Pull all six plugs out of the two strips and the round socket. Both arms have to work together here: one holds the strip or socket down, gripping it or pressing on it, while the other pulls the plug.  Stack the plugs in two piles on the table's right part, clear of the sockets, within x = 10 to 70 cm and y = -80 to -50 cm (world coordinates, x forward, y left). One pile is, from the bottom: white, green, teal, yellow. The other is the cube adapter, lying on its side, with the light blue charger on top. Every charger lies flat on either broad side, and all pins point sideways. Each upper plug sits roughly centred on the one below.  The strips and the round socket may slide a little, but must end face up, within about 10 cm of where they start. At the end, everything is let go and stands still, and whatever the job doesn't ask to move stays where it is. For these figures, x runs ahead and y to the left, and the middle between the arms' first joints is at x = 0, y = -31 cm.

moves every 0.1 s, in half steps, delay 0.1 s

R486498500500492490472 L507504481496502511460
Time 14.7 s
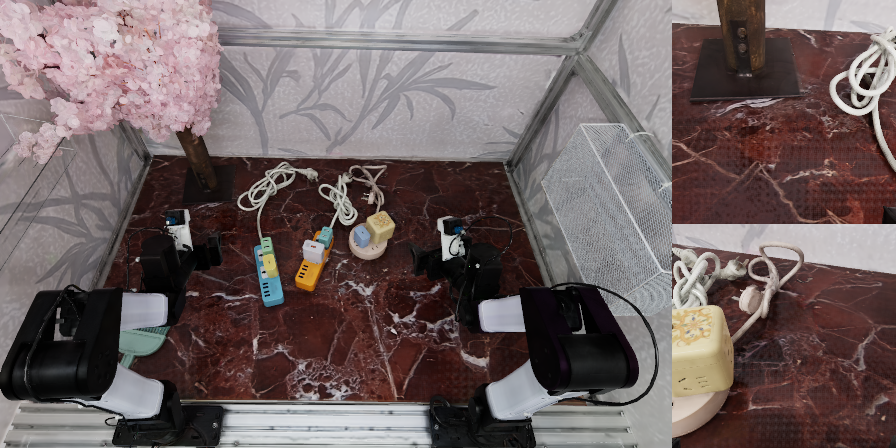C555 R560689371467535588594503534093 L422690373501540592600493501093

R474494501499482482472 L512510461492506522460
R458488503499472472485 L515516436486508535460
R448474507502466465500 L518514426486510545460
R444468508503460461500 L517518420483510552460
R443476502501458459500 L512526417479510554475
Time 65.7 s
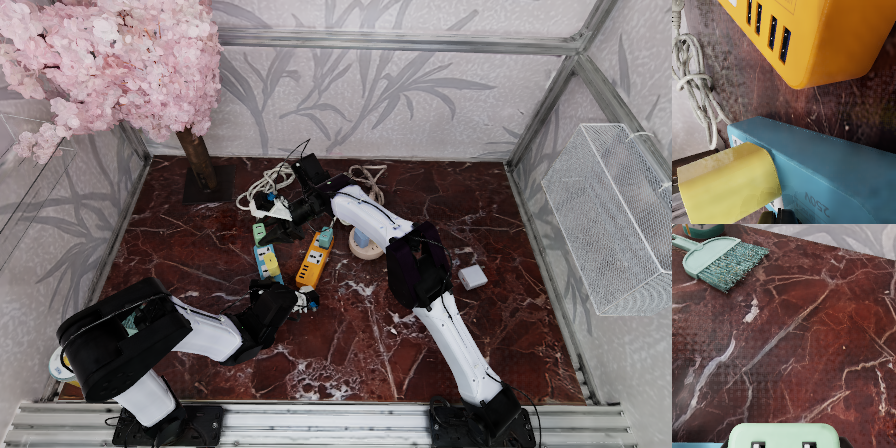C555 R459685369415546473467495594041 L466704351495549587502587451000

L504496501
L504498501
hold
hold
hold
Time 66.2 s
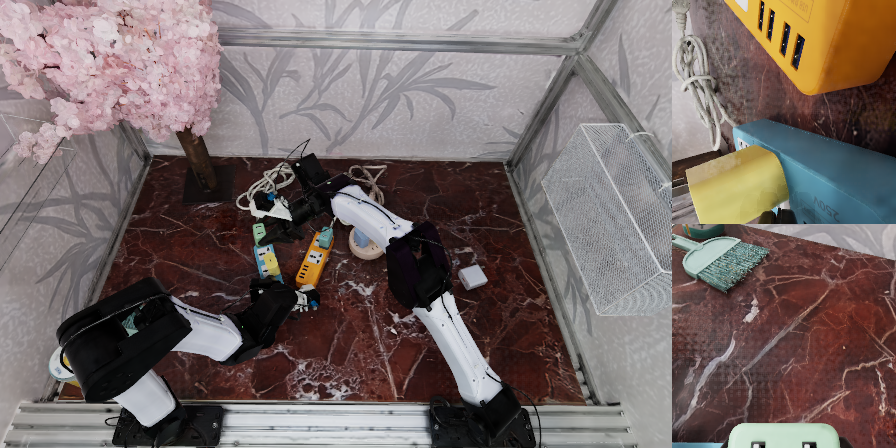C555 R459685369415546473467495594041 L466703351495549587503587451000

hold
R521492504505502493490 L501490492
R544484509508504486490 L502478486
R566476507513506480490 L499464472
R585460512518508475490 L497464460
R595442508523508472490 L490470453495496507500
R596428504527506471490 L483478448493494509500
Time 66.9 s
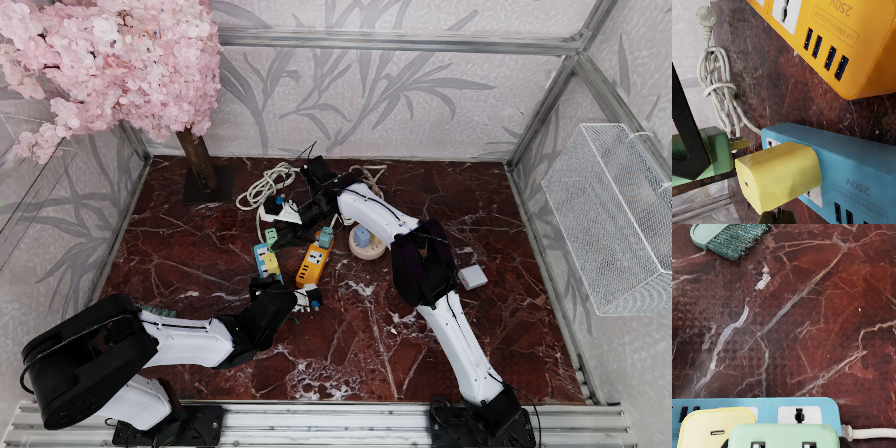C555 R466689368420553472468500595041 L469696349500546589506588454000

R596436493527504469490 L479494463492494512500
R597452487524502465490 L476508476492492514500
R599468485522502464490 L476516490494492513500
R603476486522502462490 L481518493496494513500
R605478488522502462490 L483514495498494511500
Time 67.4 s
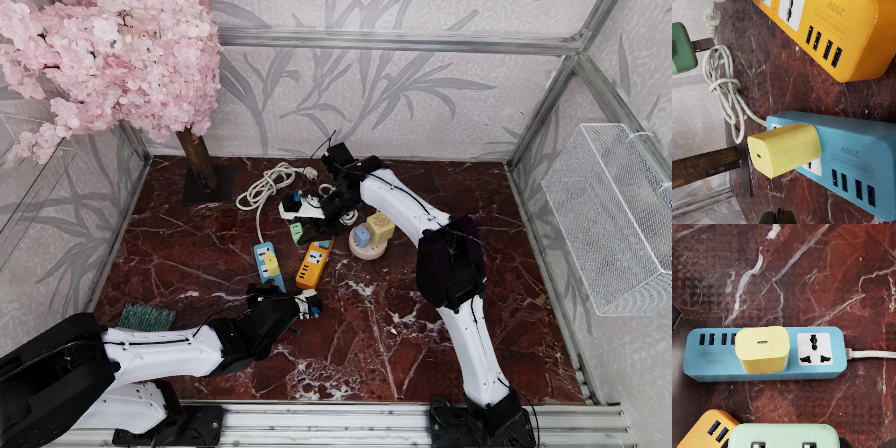C555 R483682367431569480470497595041 L469692343500548588506588452000

R606476490522502462490 L485512496497496509500
R606476492524502461490 L489512496497496509500
R608480491522500462490 L493510497497498507500
R608484491522500462490 L496508499
R610488493521498460490
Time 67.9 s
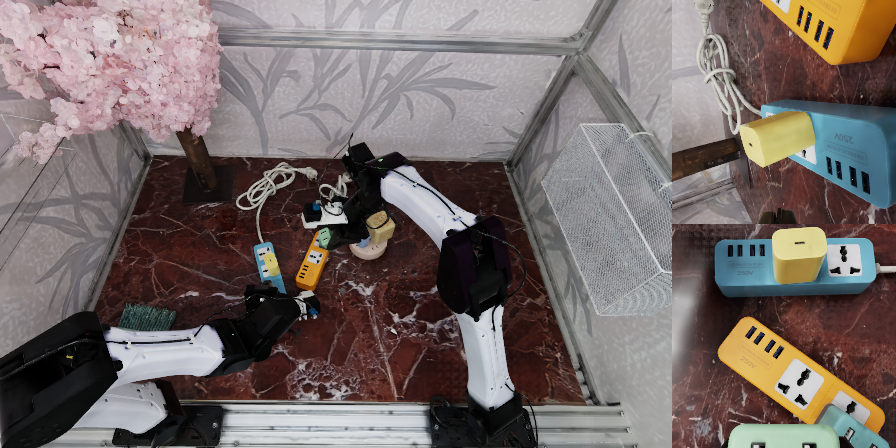C555 R501683364446583487471496595041 L467693343496549587503587452000

R610490493521498460490
R610488493521498460490
R610488493521498460490
R610486493521498460490
R611486495521498458490
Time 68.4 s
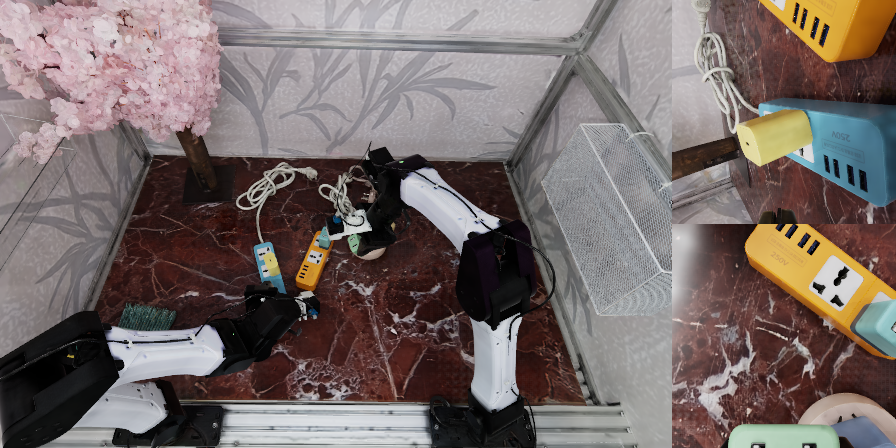C555 R518685362465593493470496595041 L467693343495549587503587451000

R613488495519498458490
R613488495519496458490
R615488494519496458490
R613488497519496456490
R611486499521496456490
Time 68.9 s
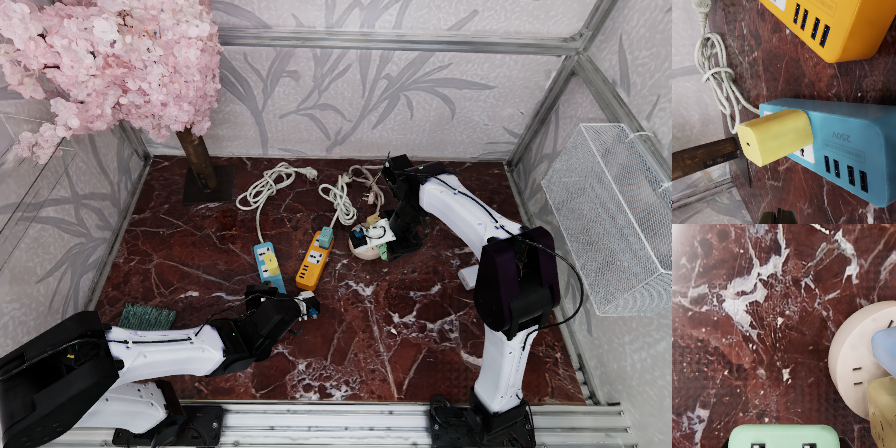C555 R536688360485599498469498595041 L467693343495549587503587451000

R612486501521496456490
R614486501521496456490
R614484502521496456490
R612482505521496456490
R612482505521496456490
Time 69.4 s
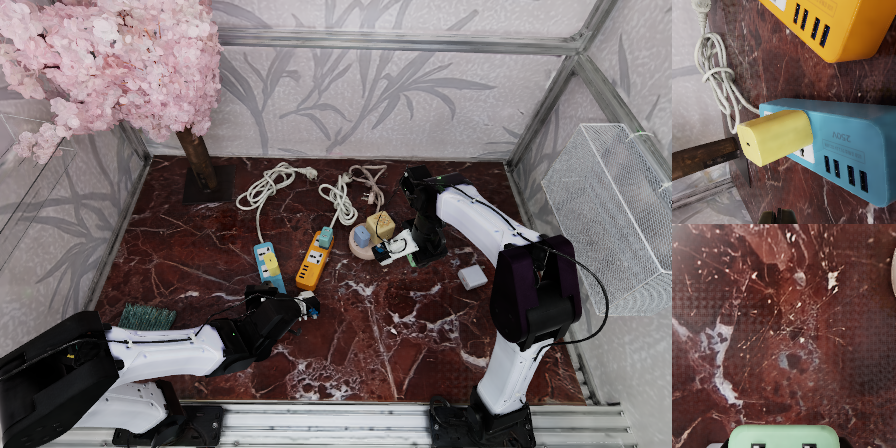C555 R554691358506600503469499595041 L467693343495549587503587451000

R612482505520496454490
R614482504518496454490
R612480505518496452490
R612482505518496452490
R612482505518496452490
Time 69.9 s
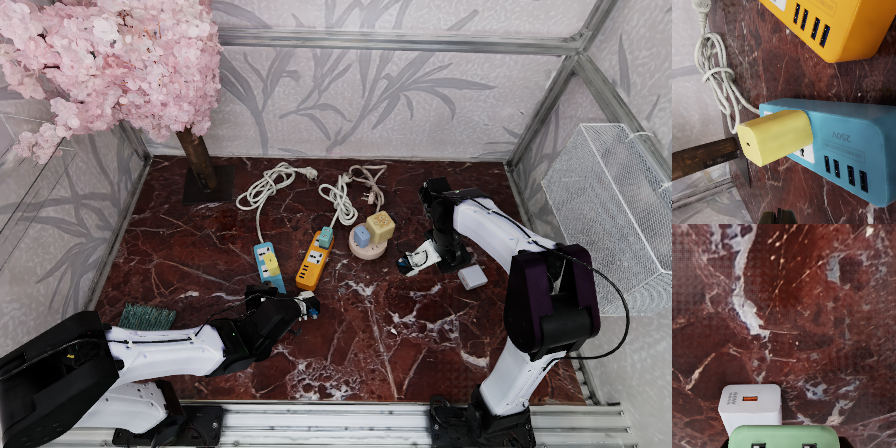C555 R572695357526596509468500595041 L467693343495549587503587451000

R607488506518496454490
R595488510517498456490
R579486513516496463490
R558488516515496469490
R541490515512496476490
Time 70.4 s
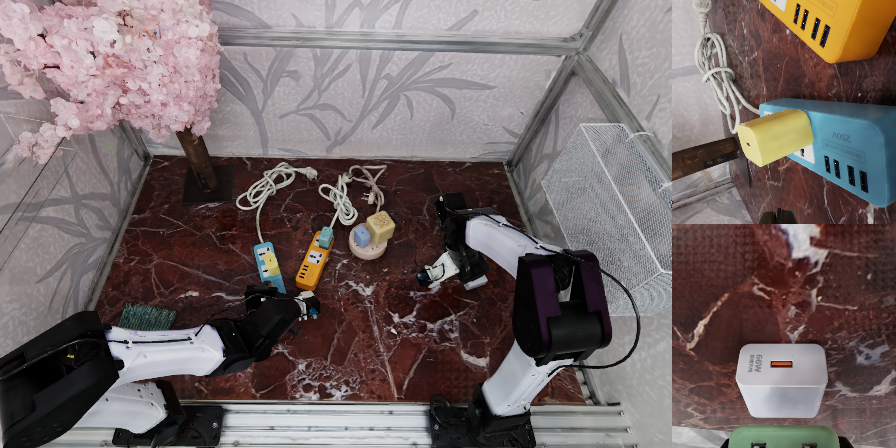C555 R586700355543589513468502595041 L467693343495549587503587451000

R531492513511498480490
R528492509509498482490
R527496505505500483490
R527498503503500483490
R527498503503500483490
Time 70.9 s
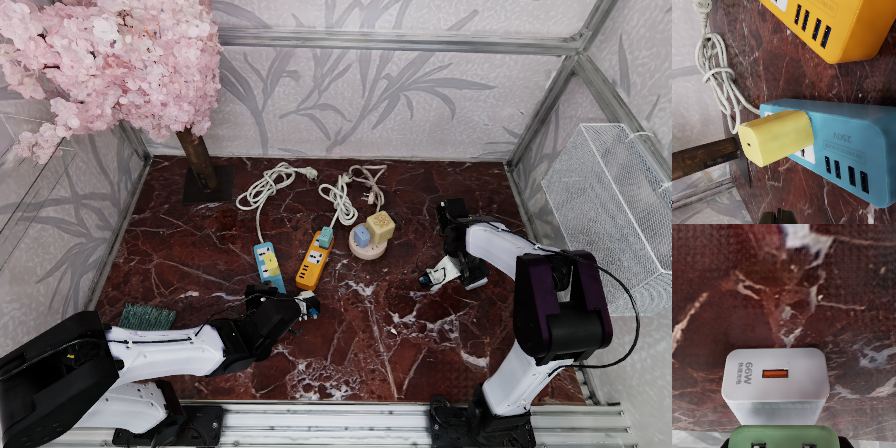C555 R588702357545588517467498594041 L467693343496549587503587451000

R527500501501500484490
R526502498499500484490
R524496500499500484490
R524492500499500484490
R524488498499500484490
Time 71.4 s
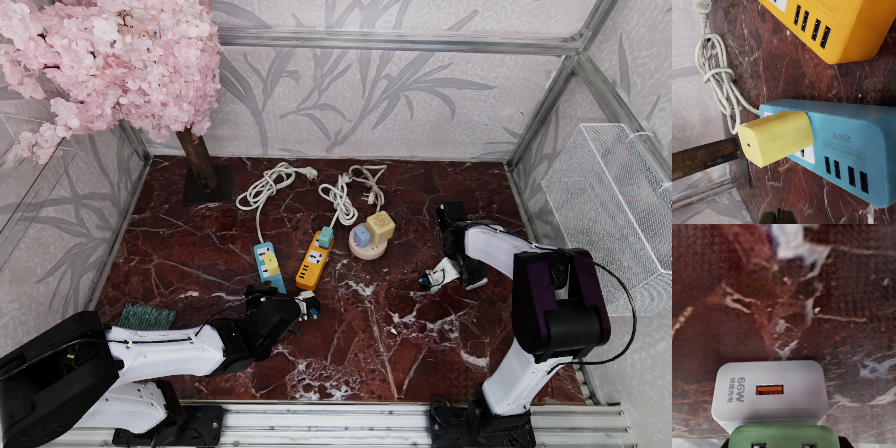C555 R588704357546587518467497594041 L467693343496549587503587451000

R524488498499500484490
R524488496497500484490
R524488496497500484490
R521490494498500486490
R517492495498500490490
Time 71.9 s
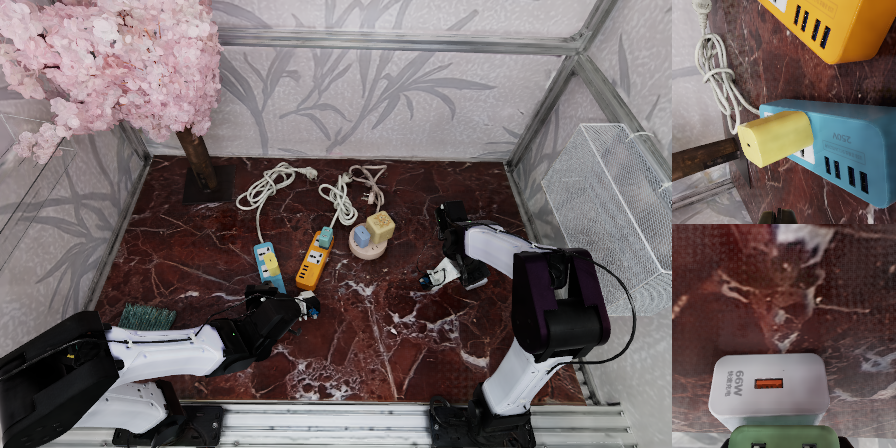C555 R589704357548586519467498594041 L467693343496549587503587451000

R511494496499500492490
R506496497
hold
hold
hold
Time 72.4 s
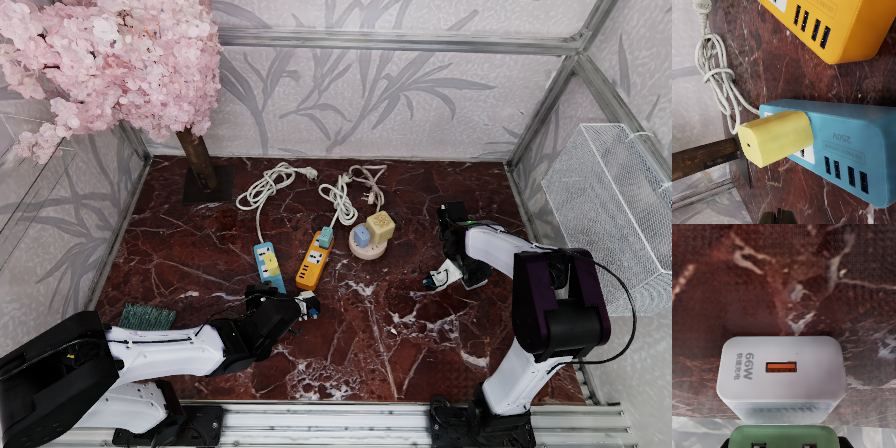C555 R591703357552583518467500594041 L467693343496549587503587451000

hold
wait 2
R498500500500500502517
R498500500500500502517
R498500500500500502513
hold
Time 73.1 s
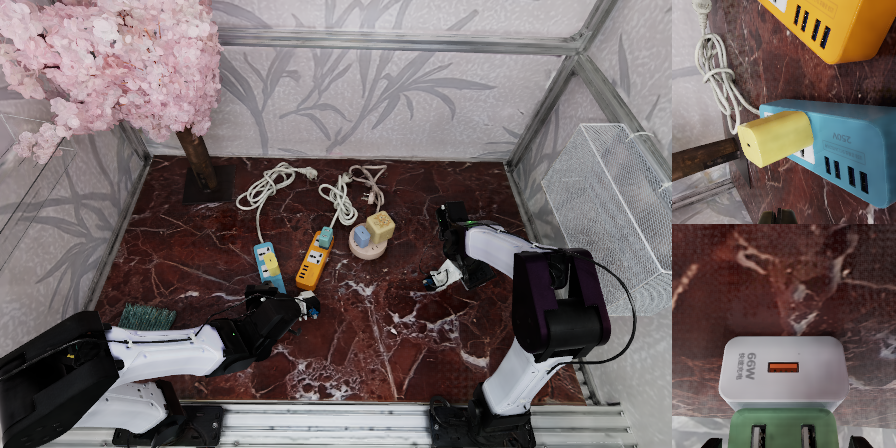C555 R591703357552583518467500594057 L467693343496549587503587451000

hold
hold
R489480498 L514496512496508501500
R479460496 L531490525494516501500
R469436495501500504500 L552484540490526502500
R460414501507502507500 L561482546488532502500
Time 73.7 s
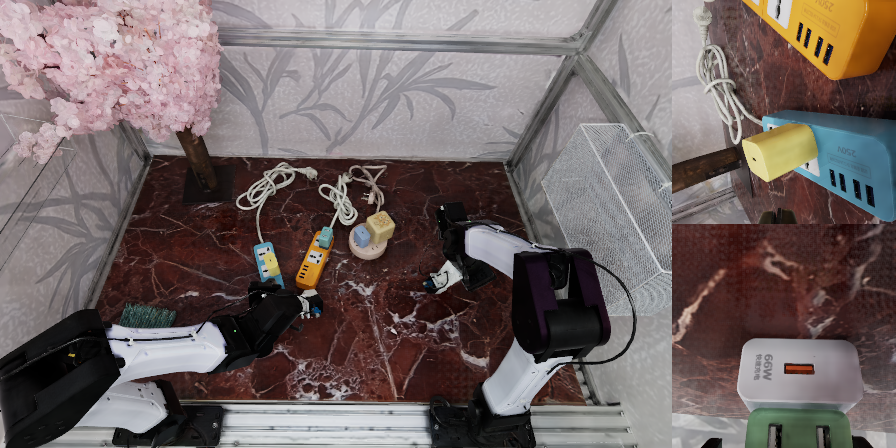C555 R591702355552584515467503594057 L470692345499550586501586450000

R443420508509506519500 L569484547487538504500
R430438508507512529500 L573486546487542504500
R418460508503516540500 L573494544485544505500
R410474508500518547500 L571502545485546507500
R406486510498520549500 L560526540487538506500
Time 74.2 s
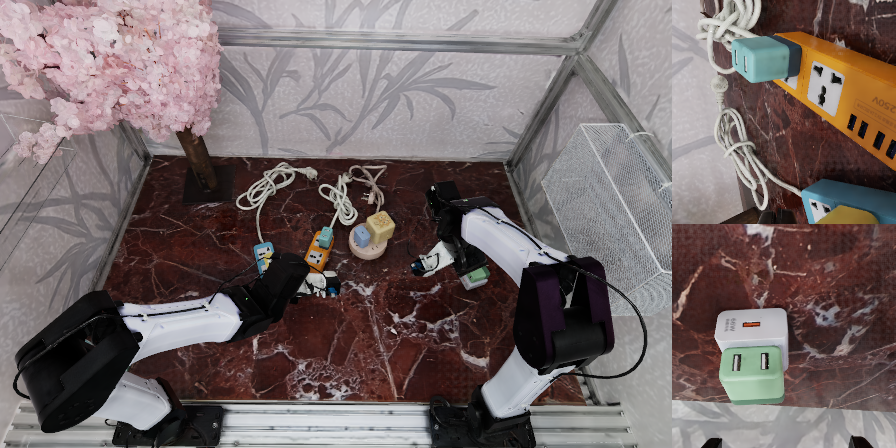C555 R580689358542589519470494595057 L483687356517555582491584446000

R400496511497520551500 L549548536489530506500
R398500512497520553500 L530546519491520506500
R397500514497520553500 L518524509496514501500
R396496518497522555500 L511496504502508498500
R392494523497522555500 L507488505503504495500
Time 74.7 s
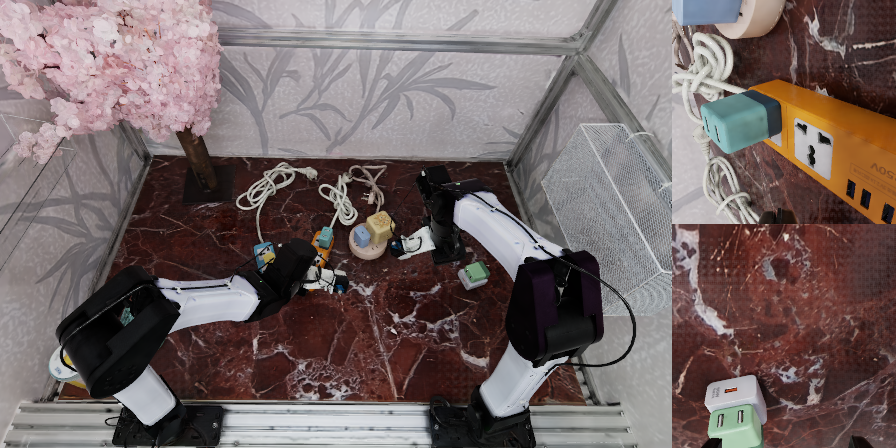C555 R564687361518597516483487598057 L489694361525562575479579442000

R390492523497520555500 L503490506
R388490523497520555500 L503492504
R389488525497520555500 L501492504
R387488530498520557500 L500494502
R386488534498520557500 L500494502
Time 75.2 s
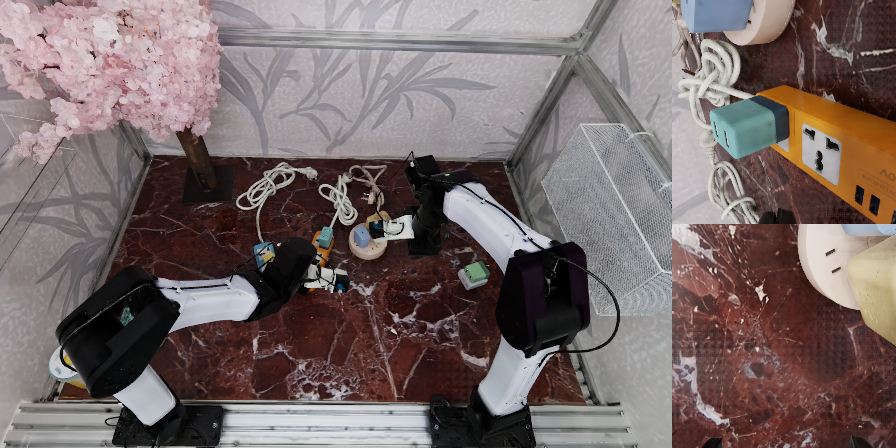C555 R547686364492599514498486599057 L490694362527561575479579443000

R385486536500520557500 L500496500
R383484539500520559500 L500496500
R383482541500520559500
R384484543498520559500
R384486545498518559500
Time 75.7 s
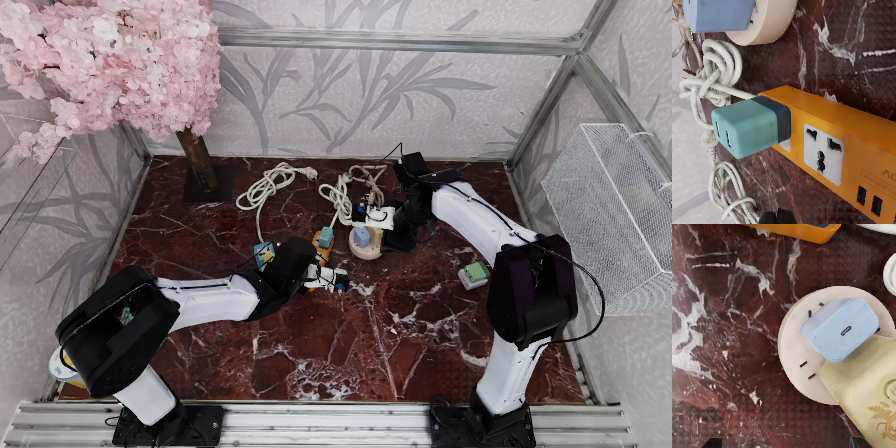C555 R531686368467593514514490599057 L490693362527561575479580443000

R409484538500512545500
R415486535499510543500
R420488532499510539500
R420490532501508538500
R436492527501506530500
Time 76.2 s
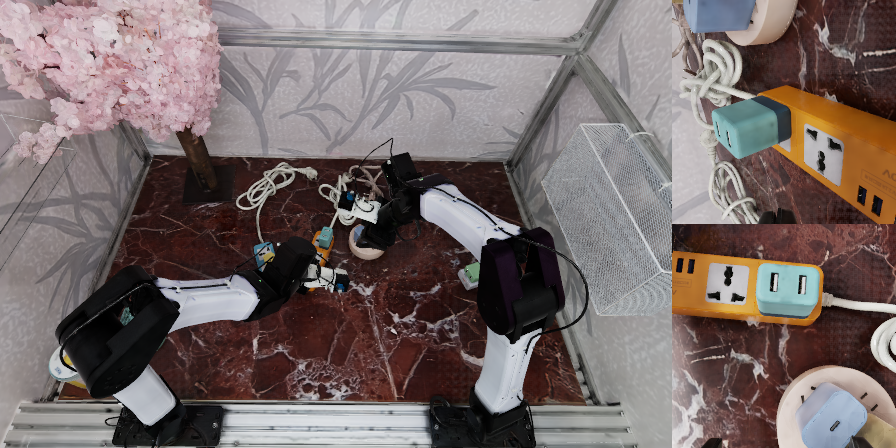C555 R518687372450585515524497597057 L490693362527560575480580443000

R445496522502504524500
R452502518501502520500
R456508516501500518500
R460512513499500516500
R461512511498498514500
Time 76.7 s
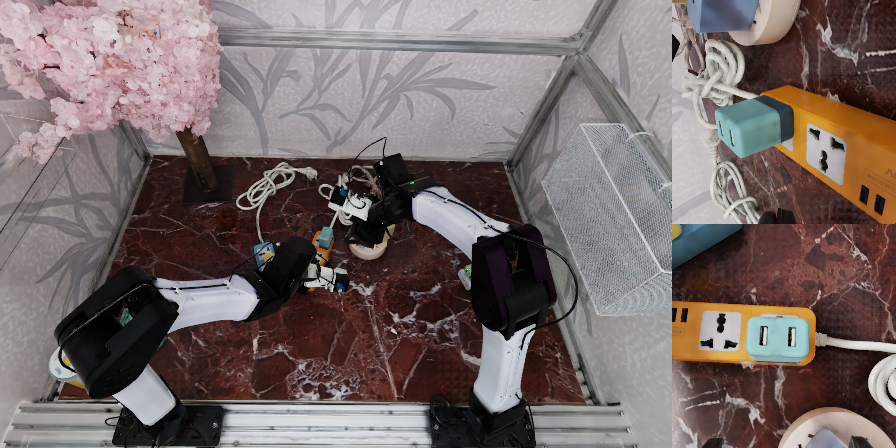C555 R512687375443581517527498596057 L490693362527560575480580443000

R463512510500498514500
R463510510500498514500
R463506510500498512500
R469504507500498512500
R473500507500498512500
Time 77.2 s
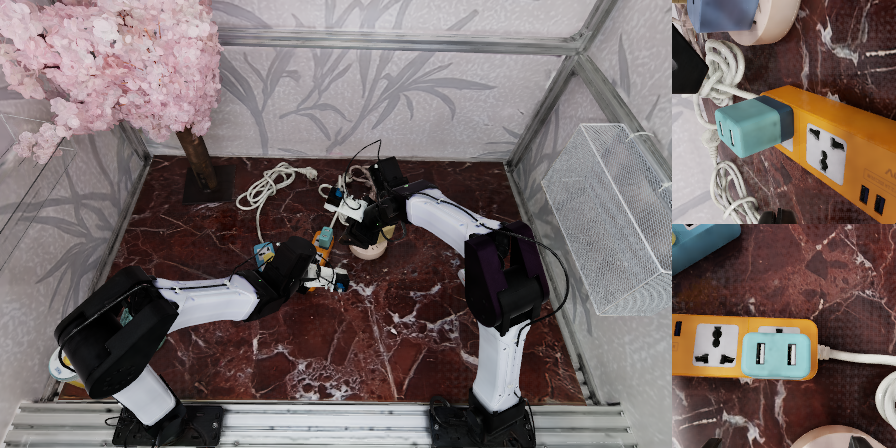C555 R509690375442580517528500596057 L490693362527560575480580443000

R475496508502498512500
R477496508502498512500
R479496506502498510500
R479496506502498510500
R482498503501498508500
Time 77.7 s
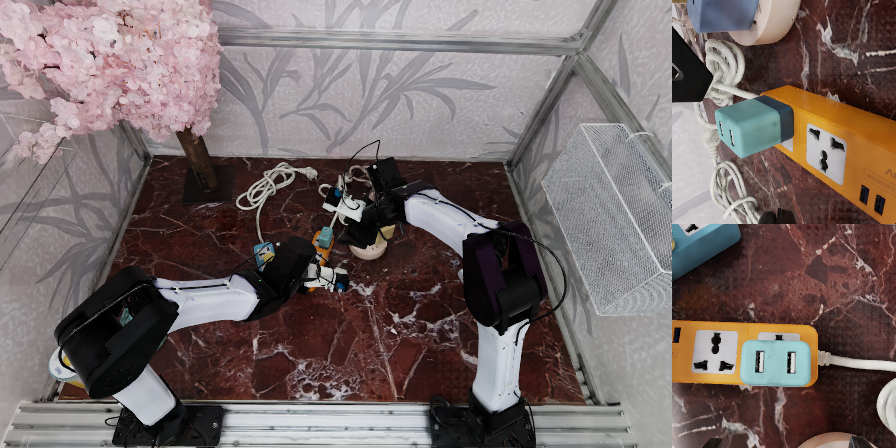C555 R508690376441579517528500596057 L490693362527560575480580443000

R486500502501498506500
R492500501
hold
hold
hold
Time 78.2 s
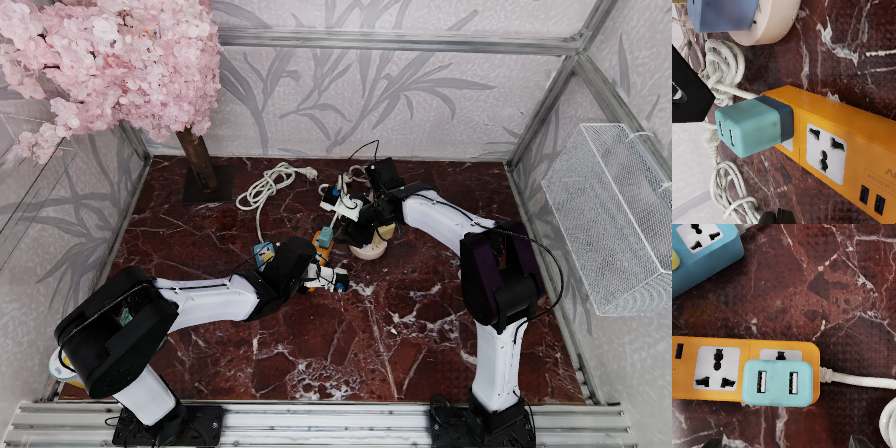C555 R506690377438576517527500596057 L490693362527560575480580443000

hold
R493518497498504498500 L506514509500502500500
R485536496498508500500 L509526517500504500500
R477548498500508498500 L513538526
R477548506500506498500 L513548528498506502500
R479536518504506497500 L514548524498508502500
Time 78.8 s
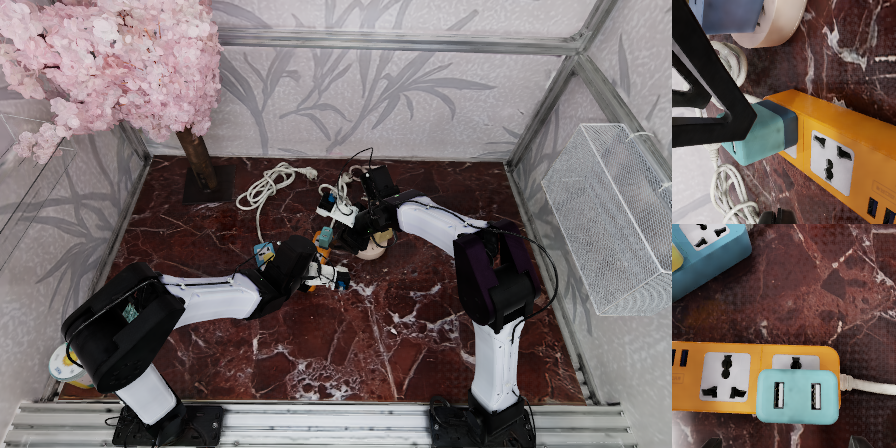C555 R503694375437576516528503596057 L491694363528559576481581444000

R490516522506508499500 L511532516500508502500
R491510520506506497500 L511526514500506502500
R491508518506504497500 L511526514
R491512518506504497500 L509532515
R491512518506504497500 L504536511
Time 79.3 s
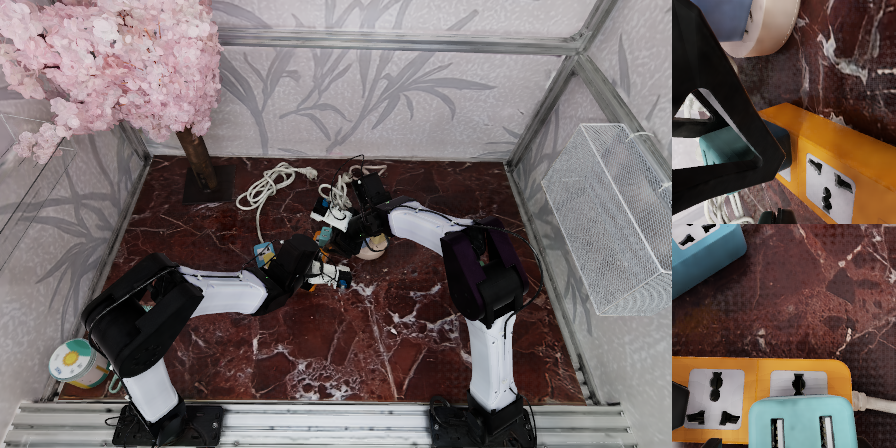C555 R500700375437576516529504596057 L493698367529559575480580444000

R491508518506504497500 L502536510
R491506518506504497500 L504534510
R493506517506504497500 L504532510
R497504517505504495500 L503528508
R502502514503504495500 L501524504
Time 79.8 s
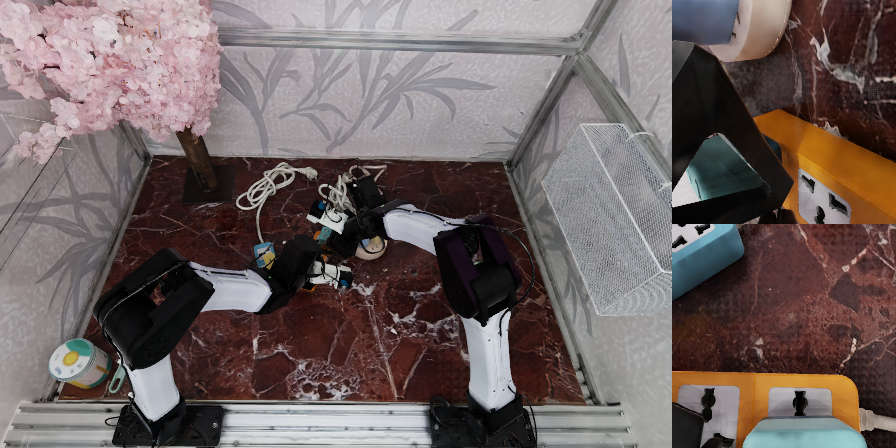C555 R497702376437576517529503596057 L493701368529560575479580444000

R504500513503504495500 L501522504
R504500513503504495500 L501522504
R504500513503504495500 L501522504
R504500511503504495500 L498520502
R503498508 L498512500
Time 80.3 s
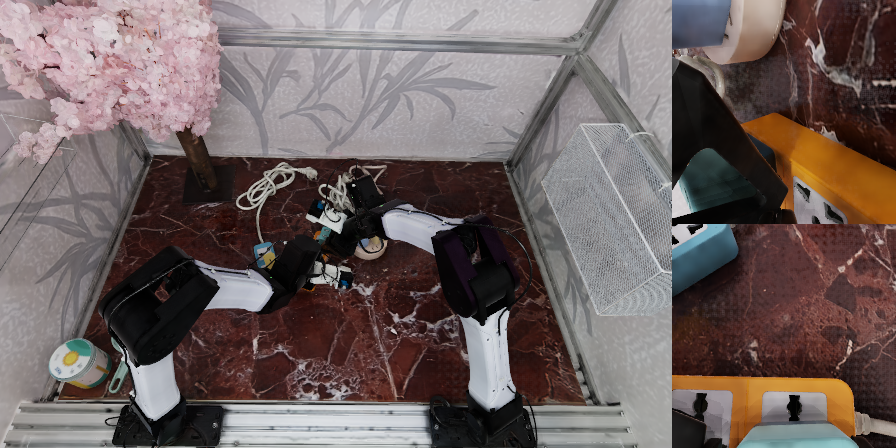C555 R497703377438576518530501596057 L493703368529560574479580444000

R503498504
R502496502
hold
hold
hold
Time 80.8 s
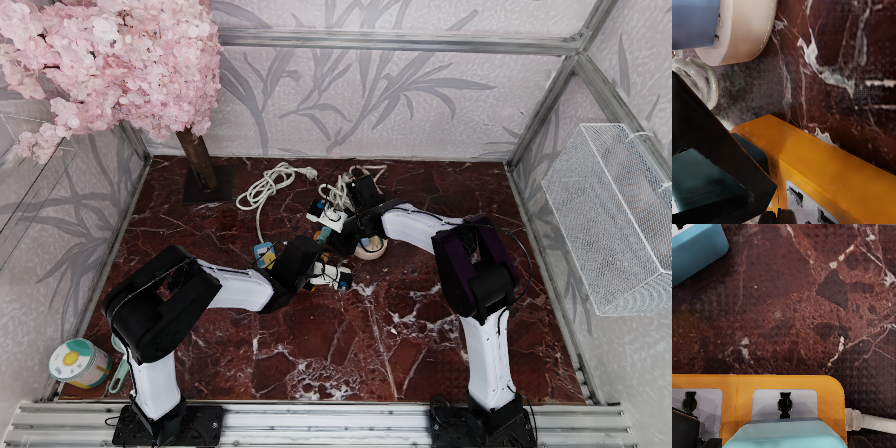C555 R498703378439577519531500595057 L493703369530560574478580444000

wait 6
R500498500500500500471 L497520494496500503500
R498496500500500500471 L494538489494500503500
R500498500500500500484 L485562474487502508500
R500498498500500500487 L477576461482504511500
R498498498500500502487 L469592449474504517500
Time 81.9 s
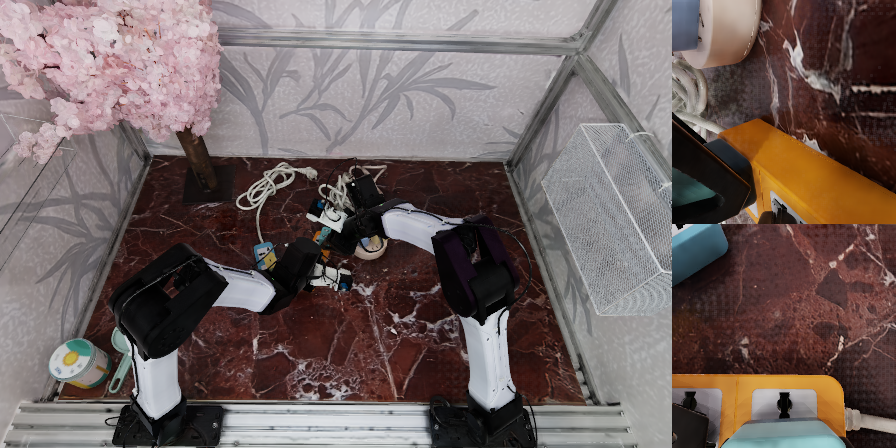C555 R498703378439577519531500595041 L494706369530560574478580444000

R498498498500500502487 L469592449473504519500
L469592449471504519500
L466590447469504522500
L466588447469504522500
R492468503503498506490 L464590445469504522500
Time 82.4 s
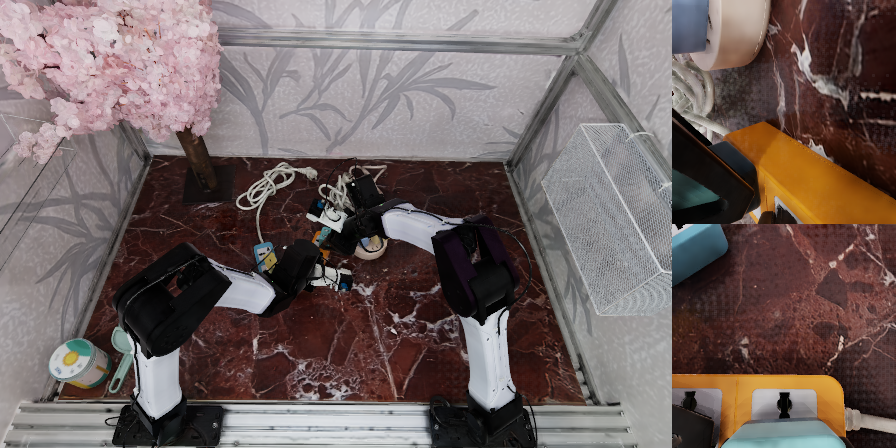C555 R498703378439577519531500595041 L494706369531558575479581446000

R485440509508496511490 L466588447469504522500
R485440509508496511490 L466588447469504522500
R478414512513494516490 L466588447467504522500
R470384515518492521490 L464588447468504524500
R471386517518492521490 L464588447468504524500
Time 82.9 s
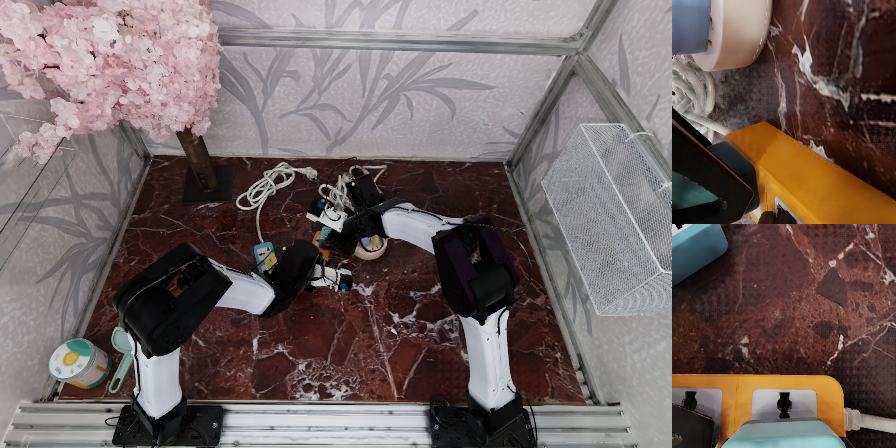C555 R498703378440578519531501595041 L494706369532557576480582446000

R471388517518492523490 L464588447468504524500
R469388518520492523490 L462588448468502524500
R467388518521492525490 L462588448468502524500
R467388518521492525490 L462588448468502524500
R467388518521492525490 L462588448468502524500
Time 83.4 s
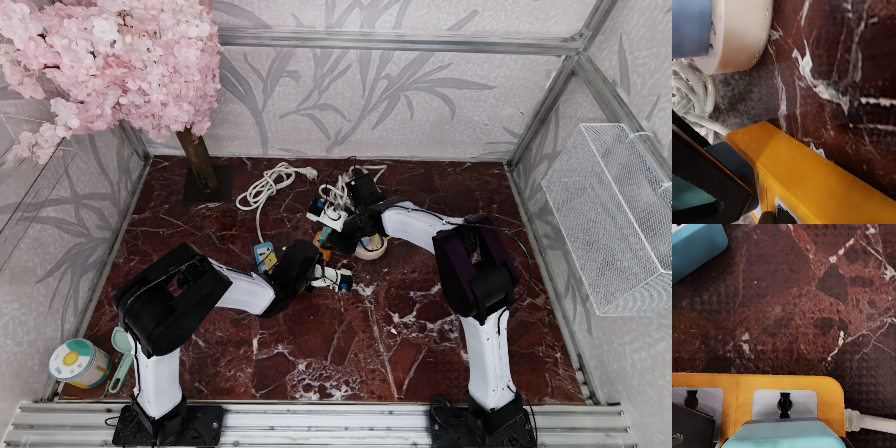C555 R498702377441578518531501595041 L495706369532557575480582446000

R469392518521492525490 L462588448468502524500
R468398516520492523490 L462588448468502524500
R483456509510494512490 L464588447468502524500
R507554495490500492490 L464586447468502524500
R522616486476506480490 L464586447468504524500
